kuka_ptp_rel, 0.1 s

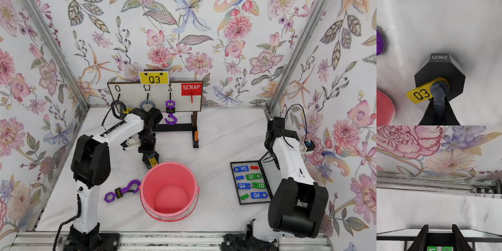R joints -13 85 68 -59 35 67, 268 -465 172, 6 -60 -80, -100 -9 0, 30. L joints -27 123 104 -73 0 -117, 363 123 88, -1 2 -100, 100 1 -1, 11. Camera -130 -55 880, 64 0 -77, 0 -100 1

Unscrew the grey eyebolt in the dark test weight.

R: PTP_REL {A1 -0.45, A2 -0.04, A3 -0.51, A4 1.21, A5 0.11, A6 -0.84}
R: GRIP(27.1)
L: PTP_REL {A1 0.00, A2 0.00, A3 0.05, A4 -0.05, A5 0.00, A6 0.01}
L: GRIP(6.1)
